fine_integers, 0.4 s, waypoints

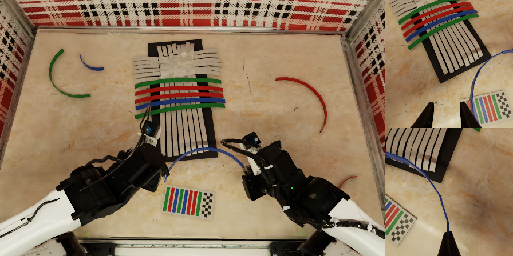R 204 -142 105, 46 32 -83, 45 -89 -9, 1. L 220 102 163, 59 -21 -78, -36 -93 -1, 31. Camera -2 8 859, 40 -1 -92, -1 -100 1
20381,-14192,10452,-27355,-6172,-8029,58,22001,10236,16287,28175,-5313,9914,3069

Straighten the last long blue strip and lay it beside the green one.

21852,-12028,11997,-27230,-5030,-9275,0,22001,10238,16283,28176,-5314,9913,3070
